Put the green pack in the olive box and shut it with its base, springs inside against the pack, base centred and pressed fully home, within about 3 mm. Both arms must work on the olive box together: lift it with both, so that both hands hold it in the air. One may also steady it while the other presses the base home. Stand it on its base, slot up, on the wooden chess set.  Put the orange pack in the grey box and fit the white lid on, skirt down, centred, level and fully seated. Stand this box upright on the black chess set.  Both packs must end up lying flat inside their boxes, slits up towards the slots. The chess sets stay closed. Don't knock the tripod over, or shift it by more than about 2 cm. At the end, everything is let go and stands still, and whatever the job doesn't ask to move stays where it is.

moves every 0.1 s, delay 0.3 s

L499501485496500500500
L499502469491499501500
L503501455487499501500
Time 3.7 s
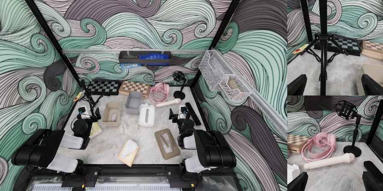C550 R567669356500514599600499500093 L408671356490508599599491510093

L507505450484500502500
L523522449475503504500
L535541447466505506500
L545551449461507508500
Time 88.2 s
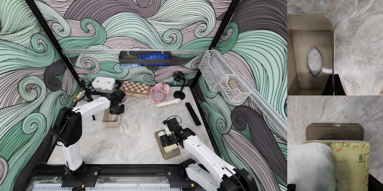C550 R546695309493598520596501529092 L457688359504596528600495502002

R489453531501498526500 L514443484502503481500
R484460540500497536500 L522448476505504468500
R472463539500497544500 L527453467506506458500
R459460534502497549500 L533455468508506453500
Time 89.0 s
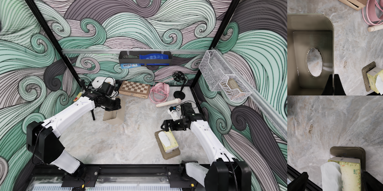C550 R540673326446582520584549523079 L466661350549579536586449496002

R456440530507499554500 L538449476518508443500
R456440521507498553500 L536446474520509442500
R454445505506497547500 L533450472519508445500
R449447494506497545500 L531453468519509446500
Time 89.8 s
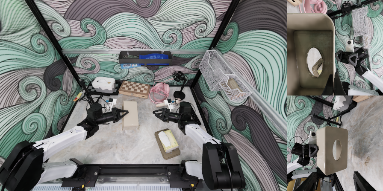C550 R518658339405517527523595521062 L484655336592506539514403482002

R489469495506501514500 L501466496510500486500
R498469503508503509500 L500470497510500490500
R499478504507503505500 L500481498507500494500
R499486504504503503500 L500487499504499496500
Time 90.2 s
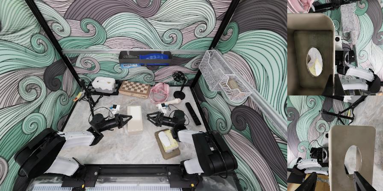C550 R511656333403503522507598518062 L488655331593493535499402481002

R500489504503503502500 L500492499503499497500
R500491503503502502500 L500495500
R499493502503501501500 L500498499
R499495501
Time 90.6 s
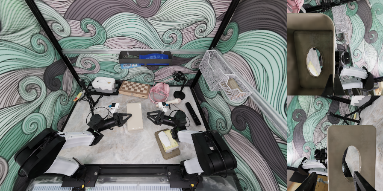C550 R511652334403499525505598521062 L488651331593486535495403477002

R499497500 L501503499
R499498500 L500504499
R499498500 L500504500
R499498500 L500504500
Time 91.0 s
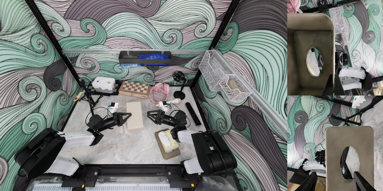C550 R511651335403498526504597523062 L488649331592484535493404475002

R499498500 L500503500
L500503500
L500503500
hold
hold
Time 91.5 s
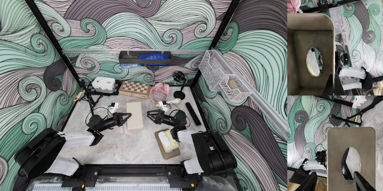C550 R511650335403497526504597524062 L488650331592484536493403475002

hold
R490501503499501499500
R479501506500502498500
R473500504
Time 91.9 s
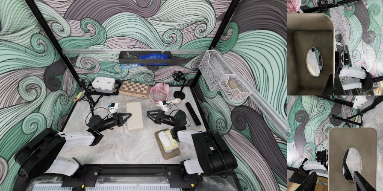C550 R511650335403497526504597524062 L488650331592485536493403475002

R474502503500503499500
R480505503499503500500
R485505503498503500500
R492506505498503500500
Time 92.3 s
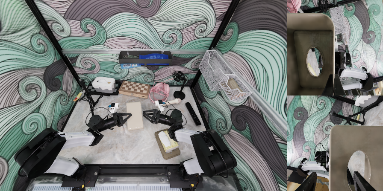C550 R503649334403498524504597526062 L488650331592485536494403475002

R497507506498502499500
R500508506498502499500
R500508505
R500509504497501499460
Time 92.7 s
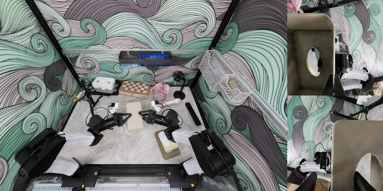C550 R499649334403497525504596526062 L488650331592485536494403475002

R500509504497501499460
R500505502498500500460
R500501499500499500466 L500503500
R500501499500499500466 L501502500
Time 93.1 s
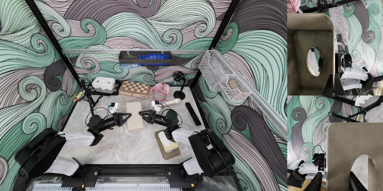C550 R499650335404499527506597525035 L488649331592484536493403475002

R500500499500499500466 L500502500
L500502500
hold
hold
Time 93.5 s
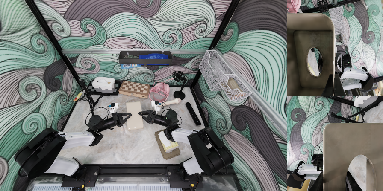C550 R499651335404499527506597524034 L488650331592484536493403475002

hold
R500490500498500500490 L500492501498500502500
R500480500497500499490 L500483501497500503500
R500471499 L500473501498500502500
R501468499500500500490 L501470500501501501500
R502479499 L501481500501501501528
R501489499500501500490 L501491500501501500528
R501494499 L501495499500502500519
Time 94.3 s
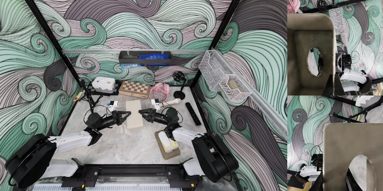C550 R499643335403499526505597524034 L487642331592485537494403476002

R501492498 L501491498501502498500
R502490499 L492490495502503498500
R502490499503501501490 L482489493503504497500
R502496499502501499490 L466488490505503497500
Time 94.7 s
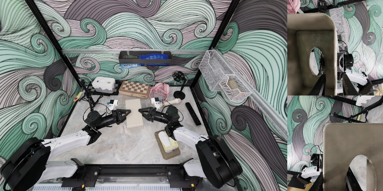C550 R498643335403500526506597521034 L488643331592489537497403478028

R501503499500501497490 L455490488507503498500
R511513490499500484490 L476499484519507501472
R522520480498499472490 L503508481531512505472
R533515471501499462490 L526524478540518510489
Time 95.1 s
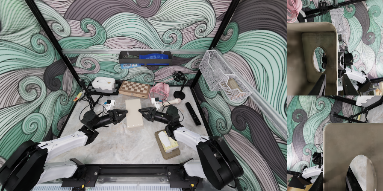C550 R499643335403501526507597522034 L478643331592488537497403476028

R539515467502499457490 L533533477546520512500
R543526465499499452490 L534533476550520513500
R548534463496501447490 L534530477553521512500
R553533461496502444490 L534526480555521511500
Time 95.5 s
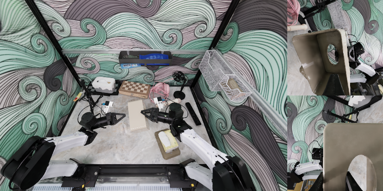C550 R505639330406521528529591528034 L481653329597491523503411455000

R556529460498502444490 L534530483553521511500
R556530461498502446490 L534537483550521512500
R553534463498502448490 L533542482548521513500
R549542467497503451490 L530540484543519512500
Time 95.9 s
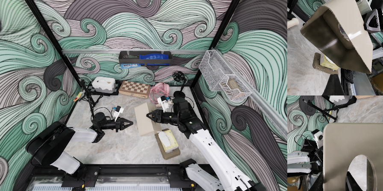C550 R518640322429561534570565529034 L494666323600503497499446416000

R548544472499504454490 L527537486539517512500
R544547476501504459490 L521527491529512508500
R541550479501504463490 L516519496521508506500
R533546483499503471490 L509511500512504503500
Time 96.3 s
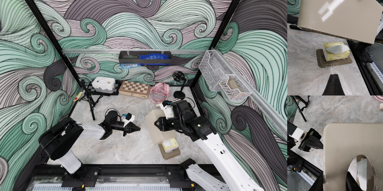C550 R527647314457584534590534529034 L503675318597518482485480403000

R526536488499503478490 L505506502506502502500
R519521494499503486490 L503502502
R514513496500503491490 L503500502
R511509498499503493490 L503498503
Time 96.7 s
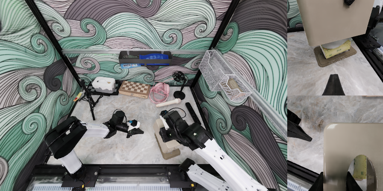C550 R534659307481592535595508531034 L506679316594526478479496402000

R509509497499503494490 L504498503
R508510496498502495490 L503498503
R508510496498502495490 L502499501
R507508497498502496490 L501498500
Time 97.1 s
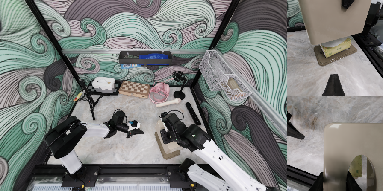C550 R535660307485592536595504530034 L507679316594527478478497402000

R505505498498501497490 L501498500
R503502499 L501498501
R501502499 L501498501
L501498501
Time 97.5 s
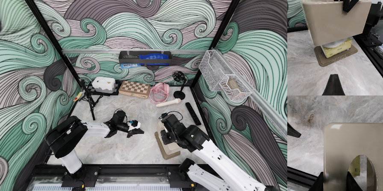C550 R537662306489593536596501529034 L507680316594527478478497402000

hold
hold
hold
hold
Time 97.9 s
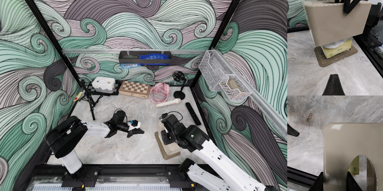C550 R537662306489593535596500529034 L507679317594526478478497402000

hold
R497513502501500501490
R495525504502500503490
R495536504502500503490
R493536506504500504490
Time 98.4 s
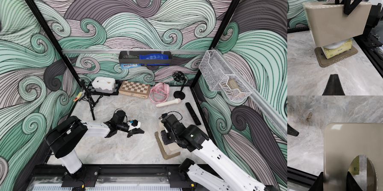C550 R537663306490593534596500529034 L507679317594526478478497402000

R492527507504500504490
R493522506504500504490
R492508507504500504490
R492500507504500504490
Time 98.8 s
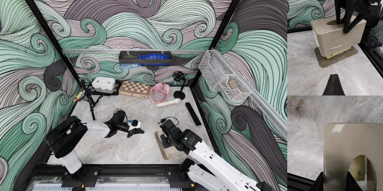C550 R539680304493595531596498529034 L507679317594526478478497402000

R492494507504500504490
R493494506504500504490
R494495505504500504490
R494495504503500503490
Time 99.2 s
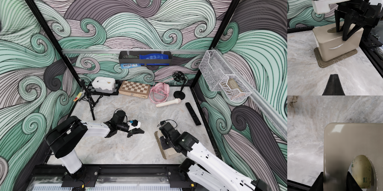C550 R538682305492595531596499528034 L507679317594526478478497402000

R496496503502500502490
R499499501
hold
hold
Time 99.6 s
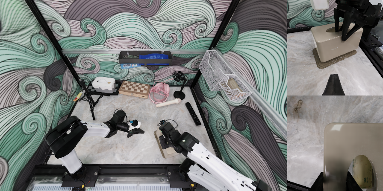C550 R537681306489593534596500529034 L507679317594526478478497402000

hold
R499502503500500500490
R497504506500499501490
R496506506
R497508505
R498510502
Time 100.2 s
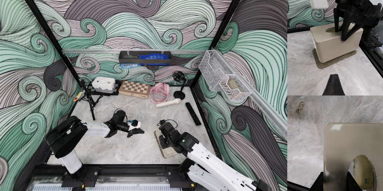C550 R536681307489593535596501529034 L507679317594526478478497402000

R499510500
R499511500
R499511500
R499513499498499500490
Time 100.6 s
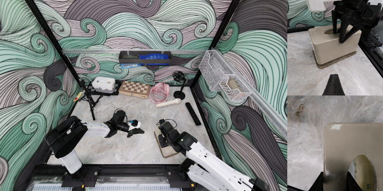C550 R536683308488593536596501528034 L507679317594526478478497402000

R500515498
R500513498
R500511498
R501510497497499499490
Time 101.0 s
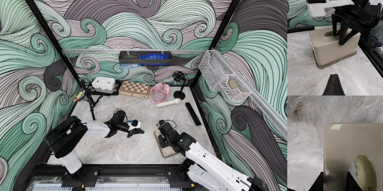C550 R536685308488593536596501529034 L507679317594526478478497402000

R501510496497499499490
R502504496497499498490
R502497495496499498490
R502491495496499498490
R502485496497499498490
R500481498
R498479501500499501490
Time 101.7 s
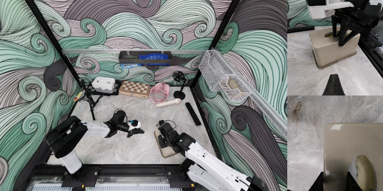C550 R536684308490593534596500529034 L507679317594526478478497402000

R499485501
R499491500
R500494499
R499494500
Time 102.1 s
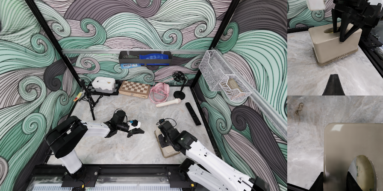C550 R536680308489593534596500529034 L507679317594526478478497402000

R499493501
R498493501
R498494502
R499496501
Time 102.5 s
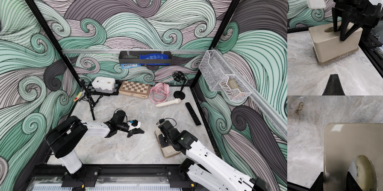C550 R536680307490594533596500529034 L507679317594526478478497402000

R500498500
hold
hold
hold
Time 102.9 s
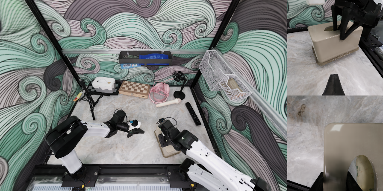C550 R536679307489594533596501529034 L507679317594526478478497402000

hold
R496485503500496500490 L486501491
R492470506500493500490 L473501482
R477471524501484501490 L461501475
R465484539501475500490 L458495475502501498500
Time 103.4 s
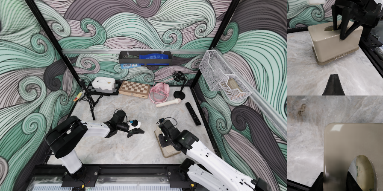C550 R536678307489594533595501530034 L507679316594526478478497402000

R460501546500470498490 L467491482503502497500
R456507549500467498490 L476493485502502497500
R453502550502466501490 L486496488501503498500
R452495552503466503490 L490498490500503498500
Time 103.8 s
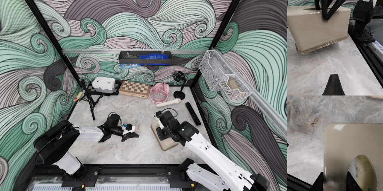C550 R528670318484594531589501545034 L496680310594528480481496402000

R451496552503466503490 L493497492500503498500
R453500549501466503490 L494497493
R455503545500466502490 L494497493
R457504542498466501490 L494497493
